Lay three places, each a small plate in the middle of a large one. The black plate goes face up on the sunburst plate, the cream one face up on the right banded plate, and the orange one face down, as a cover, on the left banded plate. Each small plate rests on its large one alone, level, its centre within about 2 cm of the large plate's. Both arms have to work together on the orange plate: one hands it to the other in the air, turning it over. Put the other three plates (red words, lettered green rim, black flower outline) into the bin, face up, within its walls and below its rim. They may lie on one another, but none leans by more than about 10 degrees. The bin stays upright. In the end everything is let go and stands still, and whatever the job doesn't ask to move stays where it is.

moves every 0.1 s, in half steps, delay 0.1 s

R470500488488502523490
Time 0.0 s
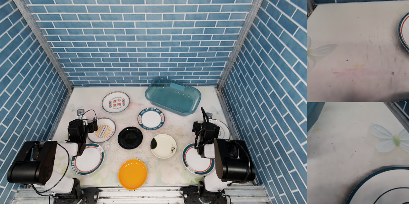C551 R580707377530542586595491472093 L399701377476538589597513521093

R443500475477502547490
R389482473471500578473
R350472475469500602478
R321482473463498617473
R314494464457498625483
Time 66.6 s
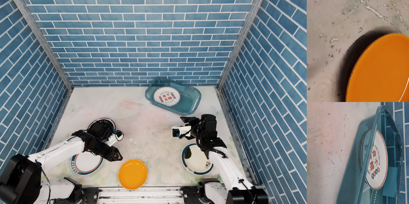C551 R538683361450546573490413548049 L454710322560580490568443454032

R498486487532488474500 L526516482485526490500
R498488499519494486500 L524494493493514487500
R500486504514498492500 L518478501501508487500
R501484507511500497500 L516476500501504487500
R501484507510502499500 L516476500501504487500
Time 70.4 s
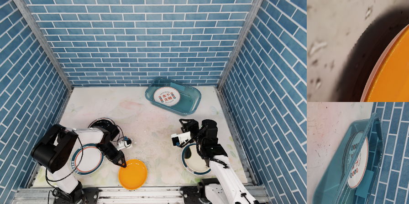C551 R537681360450541576477409534049 L462722316554574461560433456022

L496504498
L496504498
L496504498
L496504498499502502484
L496504498499502502484
R471496475504482505500 L495470493495498504492
R442492452509462509500 L491438488491496509500
R404486418515440515500 L499392513494474506495
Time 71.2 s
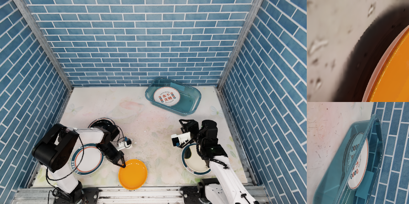C551 R535681357446540574477408533049 L462721315553574459561433459004

R376480398521424516500 L513354543502452501495
R369480403525426516500 L525352580508418493500
R372478421525434516500 L528368602508392489500
R401488460518458512500 L524392611501374487500
R424502493508476507500 L523404615497364485497
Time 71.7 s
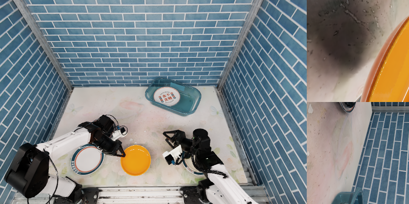C551 R511682339416529546475404515049 L464699326565576490574435486004

R458498509507492504500 L523412608498372483497
R481486514509500505500 L524412602502380480497
R494476515511504504500 L524420581506412481497
R496472511513502505500 L520430563510436482497
R495478509510502503500 L514440549513460484497
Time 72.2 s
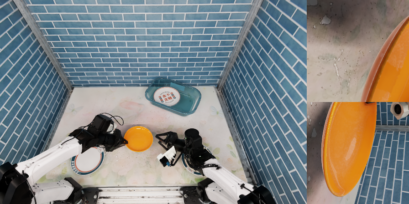C551 R507685339414530542474405516049 L467692337559576526567436536004

R496480507507502504500 L513440539517476486497
R496484507507500504500 L512438536519486486497
R497486505 L514438533522492485497
R498490504 L518436530522496485497
R499496502 L518436530524498486497
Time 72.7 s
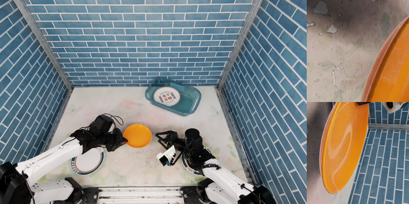C551 R506683340414527543476404512049 L466692339556577531564436544004

L517442527521500486497
L514454521517500489497
L509474512510500494497
L504492505
hold
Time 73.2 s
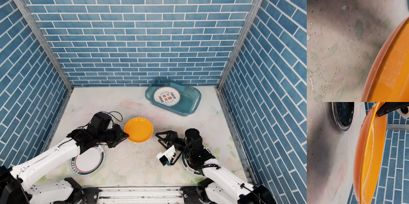C551 R506683340414527543476404512049 L468685342560570538559429538004

hold
hold
hold
R476494514504504502500
R455490528507508504500
R433496539507506504500
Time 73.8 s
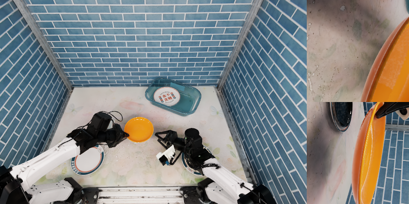C551 R503682341413526542477403511049 L468685342560570538559429537004

R428506547507508504500
R435508549507508504500
R438500542508508507500
R454494534508508507500
R466496525504506505500
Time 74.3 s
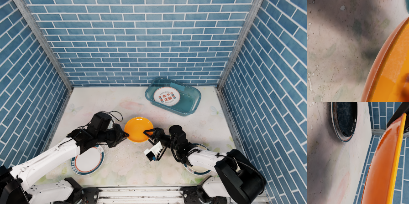C551 R489689347414529541475404514049 L468685342560570538559429537004

R481494517504506502485
R488496509504504502485
R495498504502504501460
R498502504502504501466
R499502502500504500485
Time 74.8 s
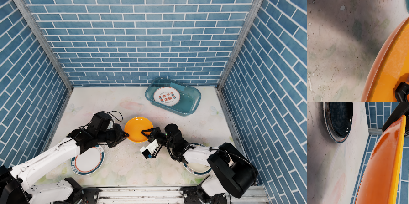C551 R486688349414527542476404513013 L468685343560570538559429538004

R498504499501502498491 L499502497
R498504499504502497491
R498504499504500497491 L499504497
R498504499 L499502497500502500527
R498504499 L499502497500502500527
R499504497 L499502497500502500519
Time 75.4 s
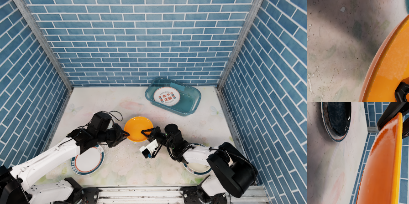C551 R486689349414527543476404513010 L468684343560570539559429537029

L500504496
R504496502 L499504497
R504496502 L499504497
R502496501 L499504497
R503496499 L499504497
R503496499 L499504497
R503496499 L498504499
L498504499
L498504499
L499504497
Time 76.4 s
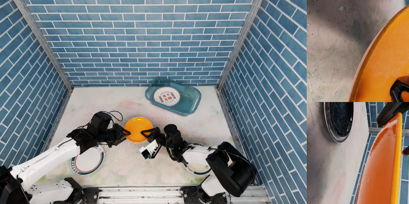C551 R486688349414527543475404512010 L469684343560570538559428537029

L498504499
L498504499
L498504499
R501504498 L498504499
hold
hold
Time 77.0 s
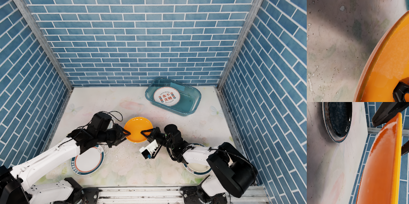C551 R486688349414527543475404512010 L468685342560570538560429537029

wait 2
L478492481496502503500
L456484464493502505500
R485500499472510514491 L425460459498496512500
R468496496444518527491 L399444463503488515500
R442492489415524542491 L378432465510478524509
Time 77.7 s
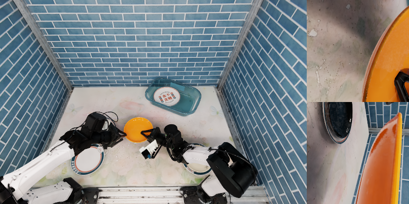C551 R485689348414527543480404522010 L460680338558571540559429539029

R417486484396528552491 L363426466516470529509
R405480487383532559491 L356432455517464535510
R401472489376534564491 L351442448516462538506
R401474489373536565491 L353450431512460541507
R399476488370536566491 L355454418508456543500
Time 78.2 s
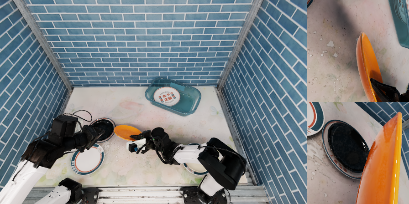C551 R468689341411528536512440579010 L435663331538568562558430541044

R397480484369536565491 L373456399508462543500
R395482484369536565491 L382456387506466542500
R393486483367536564491 L398468391505470537500
R392490480366534561491 L410474398504470534500
R391496479366532561491 L425484420503470527500
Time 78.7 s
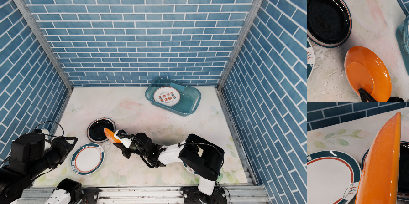C551 R448691334408526530536522590010 L417651313513564576561435545046

R390500476365530558491 L445486438502472522500
R388508475365530558491 L490494460499502515500
R387510472365528556491 L497498476497506510500
R394510474375526553491 L499500486498504508500
R404506475386524549491 L497496489499502506500
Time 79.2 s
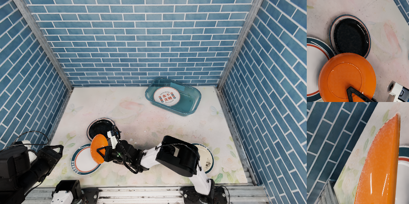C551 R427698327406523525531588535010 L410650306498564577559439553046

R425500482415520538491 L497496489
R440496488442514530491 L497494489
R462486498468510521491 L496494491
R475482504484508516491 L497496494
R484482505496508511491 L496500498
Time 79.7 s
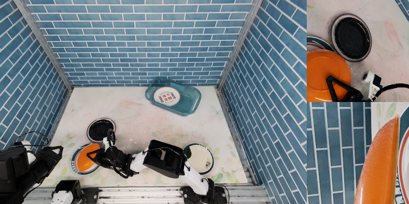C551 R418701323405520524520598496010 L410649305498564577560439552046

R484482505501506510491
R485484503502506508491
R486484501505504507491
R488488500503502506491
R493494501
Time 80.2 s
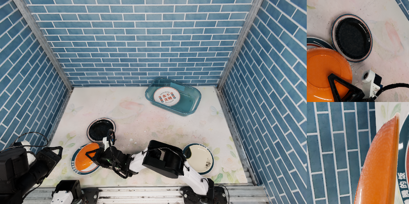C551 R416699324405517526516599495010 L410649305497564577561440552046

R496498503
hold
hold
hold
R485516506
R473532512502500501491
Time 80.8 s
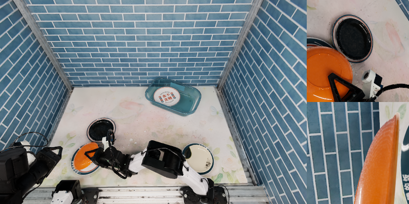C551 R415699324405516526515599495010 L410649305497564577561440552046

R475550512
R490562506500500496491
R504552502498500487514
R505534503498500483500
R508526502495500472510
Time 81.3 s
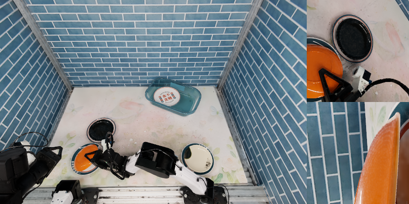C551 R412708325405518526517598494016 L410649305497564577561440552046

R512536500490500456500
R517538498485500439510
R522524498483500431510
R524512497481500426518
R532518495480500420513
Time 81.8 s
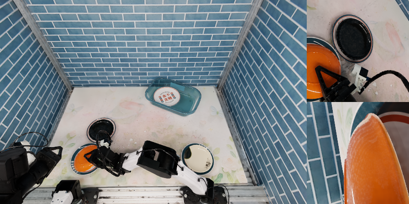C551 R410712326413544524542590487037 L410649305497564577561440552046

R546536491479498413518
R561552485476498407512
R569566483477498410515
R579590481477498410510
R588602477480498420509
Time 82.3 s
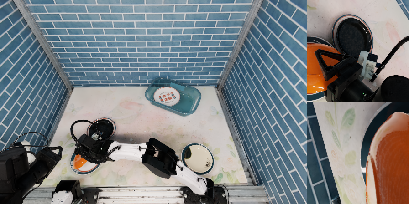C551 R406704327431570519567572481064 L410650305497564577561440552046

R588588477484500437505
R585562478488500455500
R574534481493500471500
R574518481494500478500
R577502481496500482500
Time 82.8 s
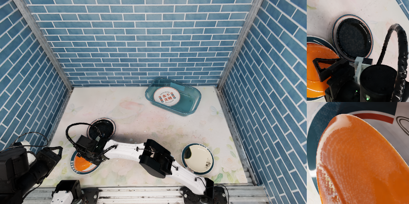C551 R416716324448584514581554477068 L410650305497564577561440552046

R571470482499500490500
R569454483
R568456485498500495500
R562466486499500493500
R542482491499500490500
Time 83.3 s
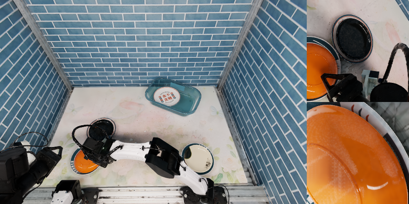C551 R424711322448584514581554477068 L410649305497564577561440552046

R528500495498500487500
R514512499496500486500
R504516502496500486500
R506534501496500482500
R517554498494500478500
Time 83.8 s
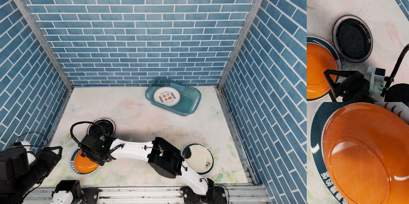C551 R419705324443580516577559478068 L410649305497564577561440552046

R533558493494500474500
R539550492495500477500
R539538492495500479500
R536532492495500479500
R536532492495500479500
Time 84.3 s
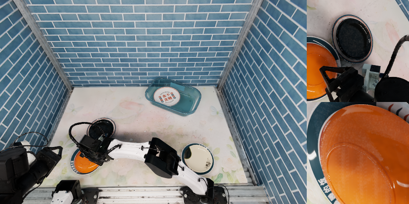C551 R418709324445582515579557478068 L410649305497564577561440552046

R536532492495500479500
R533532493496500482500
R529526493497500485500
R523522495498500487500
R518518496498500492500
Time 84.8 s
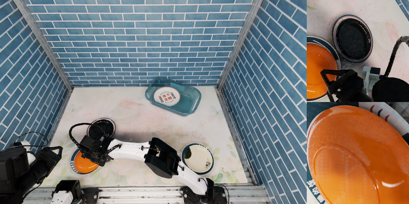C551 R421711323450585514582552477068 L410649305497564577561440552046

R511514497498500495500
R507512499
R504508500
R503506499
hold
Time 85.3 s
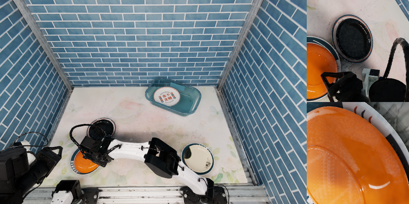C551 R423712323452587514584550477068 L410649305497564577561440552046

hold
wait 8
R490500501
R483502502
R477504504500500504500
R470496504502500505500
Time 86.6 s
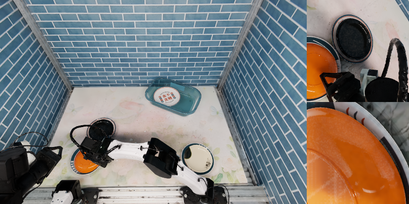C551 R423715323453587513584548477068 L410649305497564577561440552046

R469488503502500508500
R469490503501498507500
R477490501
R481486501
R485484499
